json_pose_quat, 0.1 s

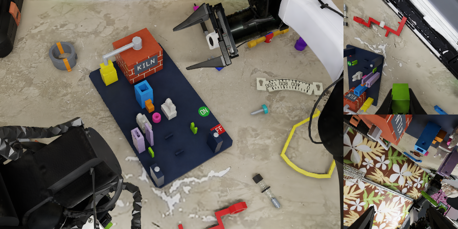R 431 -33 181, -17 93 -33, -80 -33 -51, 77. L 101 109 203, 8 -27 -96, -66 71 -25, 20. Camera 11 17 709, 46 -3 -89, -3 -100 2
{"right": {"position": [0.431, -0.033, 0.181], "rotation": [0.479, -0.748, 0.327, 0.322], "gripper": 0.077}, "left": {"position": [0.101, 0.109, 0.203], "rotation": [0.013, 0.357, -0.923, 0.140], "gripper": 0.020}}

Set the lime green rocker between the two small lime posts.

{"right": {"position": [0.428, -0.031, 0.207], "rotation": [0.497, -0.748, 0.309, 0.314]}, "left": {"position": [0.109, 0.097, 0.236], "rotation": [0.025, 0.376, -0.904, 0.202], "gripper": 0.000}}
